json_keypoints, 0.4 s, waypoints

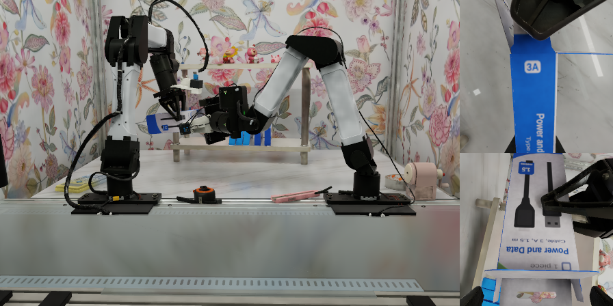R 269 117 183, 86 51 -5, -3 15 99, 88. L 303 199 187, -10 -32 -94, -93 36 -2, 21. Camera -1071 -17 333, 98 4 -19, 4 -100 -1
{"right": {"points": [166.1, 55.6, 188.0, 271.2, 108.7, 129.3, 267.5, 124.5, 235.8]}, "left": {"points": [315.7, 237.2, 300.1, 284.3, 206.2, 186.7, 322.5, 191.5, 187.5]}}

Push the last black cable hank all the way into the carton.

{"right": {"points": [166.1, 55.6, 187.9, 271.2, 108.7, 129.1, 267.4, 124.4, 236.0]}, "left": {"points": [315.0, 238.0, 301.5, 285.1, 207.8, 187.6, 321.7, 194.0, 188.3]}}
